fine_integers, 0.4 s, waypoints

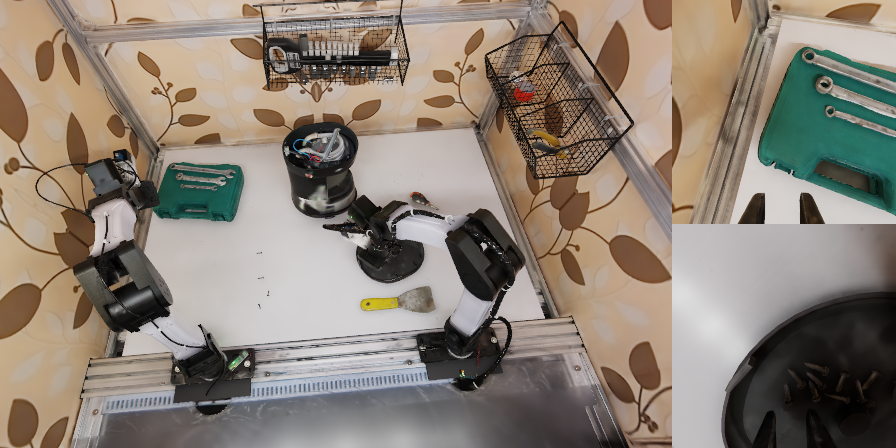R 240 -123 30, 6 6 -100, 76 -65 1, 17. L 424 474 173, 69 13 -71, 18 -98 -1, 19. Camera -190 -1 956, 52 -2 -86, -8 -100 -2
24011,-12301,2956,-28225,-13041,-1324,1731,42387,47419,17344,-28273,-2523,-11534,1938

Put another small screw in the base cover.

23754,-10840,6272,-28604,-12274,-1424,2658,42372,47418,17340,-28272,-2505,-11530,1886
